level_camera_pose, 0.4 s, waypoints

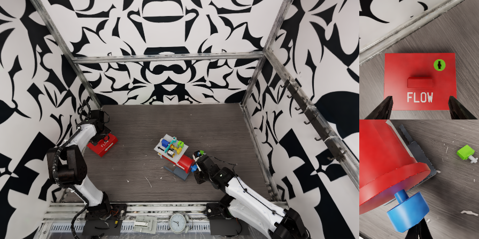R 83 837 305, -29 86 43, 90 10 42, 0. L -508 812 516, -42 87 27, 54 0 84, 71. Camera 921, -2 78 62, 100 2 0
R521709326471586543590510542000 L373703379458587527554500584071

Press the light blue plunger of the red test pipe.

R519707328467582546589512543000 L373703379458587527554500584072
